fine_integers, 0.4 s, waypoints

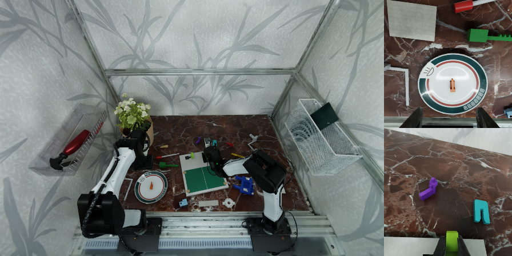R 409 -43 61, 87 12 -48, 20 -97 12, 12. L 242 298 153, 13 0 -99, 1 -100 0, 59. Camera -125 54 902, 64 0 -77, 0 -100 -1
40880,-4279,6138,-26775,-3744,-15981,1200,24243,29825,15348,-31341,-169,-2034,5894

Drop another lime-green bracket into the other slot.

39815,-5059,6862,-28063,-4338,-15157,0,24256,29801,15360,-31341,-164,-2033,5940
